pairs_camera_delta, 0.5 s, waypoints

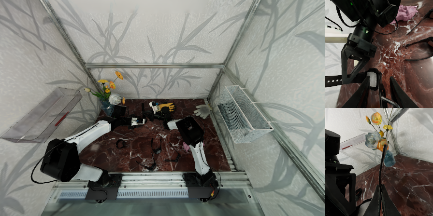R -143 39 792, -97 -19 14, 21 -42 88, 3. L -155 109 742, 73 16 66, -1 97 -23, 39. Camera 800, 0 -64 -77

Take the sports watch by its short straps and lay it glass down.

R: position x=+0 y=+0 z=+0 rotation rx=+0.1 ry=+0.0 rz=+0.0 grip=-3 | L: position x=-2 y=+2 z=+3 rotation rx=-0.2 ry=-1.0 rz=-0.1 grip=-1
